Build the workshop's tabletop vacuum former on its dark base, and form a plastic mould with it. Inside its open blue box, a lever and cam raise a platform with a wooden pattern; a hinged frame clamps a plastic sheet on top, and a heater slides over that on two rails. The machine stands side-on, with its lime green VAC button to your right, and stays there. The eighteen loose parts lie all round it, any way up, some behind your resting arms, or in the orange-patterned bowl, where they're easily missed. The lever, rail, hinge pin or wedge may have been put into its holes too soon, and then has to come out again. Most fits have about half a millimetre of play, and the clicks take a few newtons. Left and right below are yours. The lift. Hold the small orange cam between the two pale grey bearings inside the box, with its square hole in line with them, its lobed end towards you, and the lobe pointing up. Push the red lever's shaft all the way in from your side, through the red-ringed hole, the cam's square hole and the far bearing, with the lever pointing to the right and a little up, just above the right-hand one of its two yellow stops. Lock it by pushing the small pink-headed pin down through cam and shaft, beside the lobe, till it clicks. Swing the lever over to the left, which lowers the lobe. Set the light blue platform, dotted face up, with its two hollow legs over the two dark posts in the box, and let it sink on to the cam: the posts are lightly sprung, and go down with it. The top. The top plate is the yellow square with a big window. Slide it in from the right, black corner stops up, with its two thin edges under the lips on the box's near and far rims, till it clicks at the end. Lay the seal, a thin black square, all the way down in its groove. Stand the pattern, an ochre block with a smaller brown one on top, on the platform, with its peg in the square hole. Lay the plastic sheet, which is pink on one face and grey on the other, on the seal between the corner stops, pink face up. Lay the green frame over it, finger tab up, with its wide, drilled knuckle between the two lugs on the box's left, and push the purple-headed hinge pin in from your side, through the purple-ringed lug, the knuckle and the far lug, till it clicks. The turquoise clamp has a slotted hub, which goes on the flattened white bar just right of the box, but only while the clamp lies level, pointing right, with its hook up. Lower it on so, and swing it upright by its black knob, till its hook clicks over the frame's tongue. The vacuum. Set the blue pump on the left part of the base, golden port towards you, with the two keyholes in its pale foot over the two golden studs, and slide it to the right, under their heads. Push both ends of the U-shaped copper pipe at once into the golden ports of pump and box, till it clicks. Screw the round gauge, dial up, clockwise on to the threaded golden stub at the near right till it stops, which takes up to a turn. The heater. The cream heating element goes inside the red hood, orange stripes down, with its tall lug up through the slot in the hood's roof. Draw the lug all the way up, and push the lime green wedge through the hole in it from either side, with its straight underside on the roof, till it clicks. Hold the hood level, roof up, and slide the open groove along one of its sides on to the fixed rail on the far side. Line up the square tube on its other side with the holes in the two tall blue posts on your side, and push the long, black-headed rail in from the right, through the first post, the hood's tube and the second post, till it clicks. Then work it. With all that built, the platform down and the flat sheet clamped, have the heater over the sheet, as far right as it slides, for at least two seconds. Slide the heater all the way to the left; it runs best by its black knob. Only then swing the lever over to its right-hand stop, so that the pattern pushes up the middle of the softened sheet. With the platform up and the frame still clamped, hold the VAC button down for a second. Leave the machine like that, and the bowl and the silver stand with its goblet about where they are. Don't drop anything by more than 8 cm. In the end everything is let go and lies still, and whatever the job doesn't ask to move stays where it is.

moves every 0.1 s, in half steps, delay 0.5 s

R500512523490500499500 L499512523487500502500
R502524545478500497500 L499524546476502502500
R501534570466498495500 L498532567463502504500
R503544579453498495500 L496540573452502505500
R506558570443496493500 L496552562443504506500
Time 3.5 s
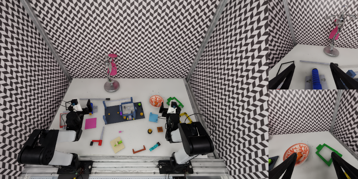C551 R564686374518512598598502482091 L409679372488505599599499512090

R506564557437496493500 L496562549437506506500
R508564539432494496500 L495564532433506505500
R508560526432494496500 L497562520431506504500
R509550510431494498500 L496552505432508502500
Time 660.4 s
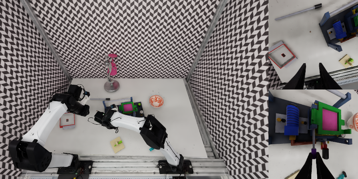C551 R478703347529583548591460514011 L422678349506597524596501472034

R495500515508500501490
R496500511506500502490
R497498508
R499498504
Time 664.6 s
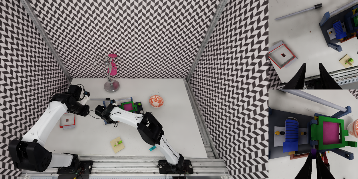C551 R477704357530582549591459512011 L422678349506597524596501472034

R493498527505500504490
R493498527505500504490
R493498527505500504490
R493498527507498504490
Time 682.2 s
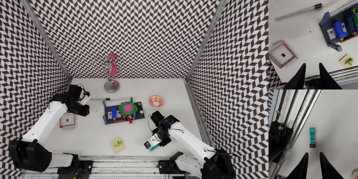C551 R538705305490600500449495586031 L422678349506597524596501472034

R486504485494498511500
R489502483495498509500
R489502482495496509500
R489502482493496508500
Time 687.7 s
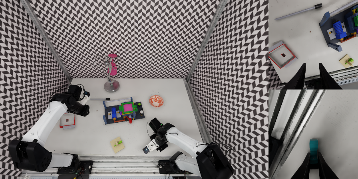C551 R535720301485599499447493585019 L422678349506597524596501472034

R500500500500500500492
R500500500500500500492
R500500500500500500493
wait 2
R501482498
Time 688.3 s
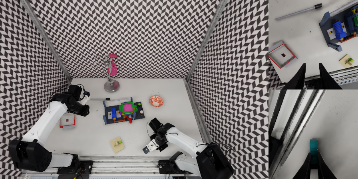C551 R535720301485599499447493585016 L422678349506597524596501472034

R501464498
R501448498
R499436502
R501452498
R504472493
R505488491
R504490495
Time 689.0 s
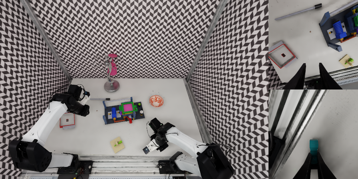C551 R535718301485599498447494585015 L422678349506597524596501472034

R501490498
R500490500
R499490502
R499492504
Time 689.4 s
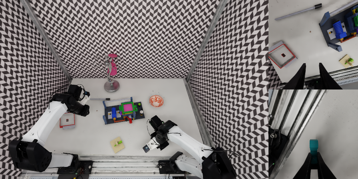C551 R535712302485599499447493585015 L422678349506597524596501472034

R499496504
hold
hold
hold
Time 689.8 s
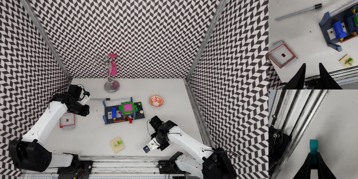C551 R535712301486599498447494585015 L422678349506597524596501472034

R517486512498504499490
R533472522497508501490
R541452548499516504490
R541444560497516503490
R519456568494512504490
R498474569492508506490
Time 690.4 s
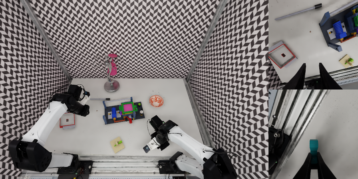C551 R535711301485599498448494585015 L422678349506597524596501472034

R484488566492506506490
R483496543494504506490
R483498549496506507490
R481502561497510508490
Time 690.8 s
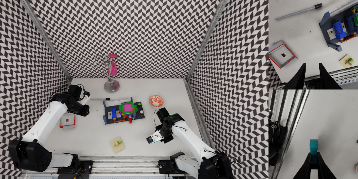C551 R541703312484599503459491591015 L422678349506597524596501472034

R477502581497512508490
R476508589497516508490
R475512591499516508490
R476516589499516508490
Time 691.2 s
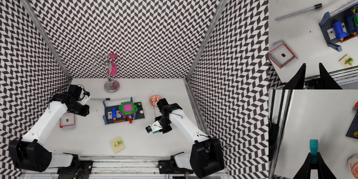C551 R540699322484599501463493592015 L422678349506597524596501472034

R472520588499516508490
R470522589499516508490
R468522588499514508490
R460524586499514508490
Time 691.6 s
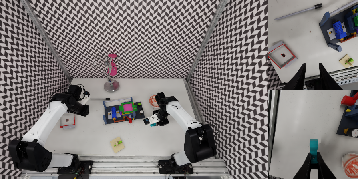C551 R537699334483599501467493594016 L422678349506597524596501472034

R455526582497512508490
R453526575497512508490
R446530572497510508490
R444532563496510507490
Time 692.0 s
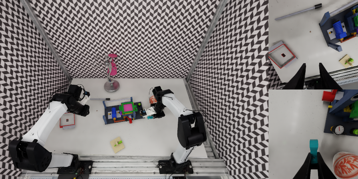C551 R533701348482598502474493596016 L422678349506597524596501472034

R452528547496508507490
R454530535494508506490
R457528526494506506490
R456528525494506506490
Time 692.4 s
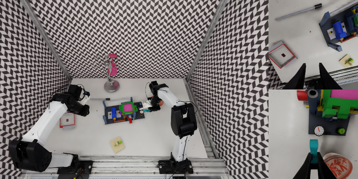C551 R528703362480598505480491598016 L422678349506597524596501472034

R466528514494504504490
R468524502492504504490
R470520496494502504490
R470518496494502504490
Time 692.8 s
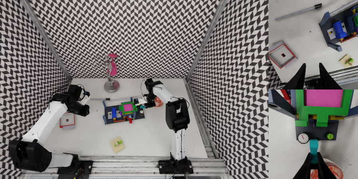C551 R521706371479598506483490598016 L422678349506597524596501472034

R470520494494500504490
R470520496494502504490
R473522497494500504490
R472522497494500504490
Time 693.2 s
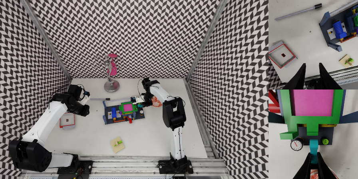C551 R517707374479598506485491598016 L422678349506597524596501472034

R469522498
R470522496496498505490
R468522495496498505490
R468522495496498507490
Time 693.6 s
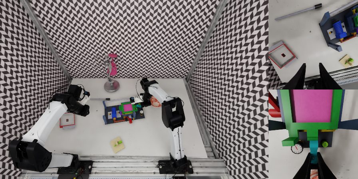C551 R515707373479598506486491599016 L422678349506597524596501472034

R468522495496496507490
R468522495496496507490
R468522495496496507490
R468518493497496508490
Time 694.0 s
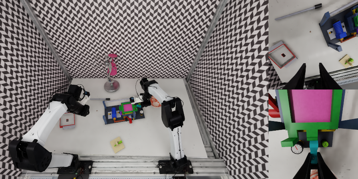C551 R515707373480598505487492599016 L422678349506597524596501472034

R482510498498498506490
R499500504
R499500504
R499502504
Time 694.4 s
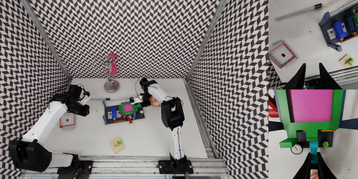C551 R514708373480598505486492599016 L422678349506597524596501472034

R497500503
R499500504
R499500504
R497500503
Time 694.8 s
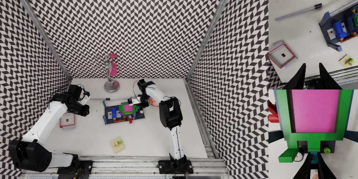C551 R511710372479598503485494599016 L422678349506597524596501472034

hold
hold
hold
R500502500
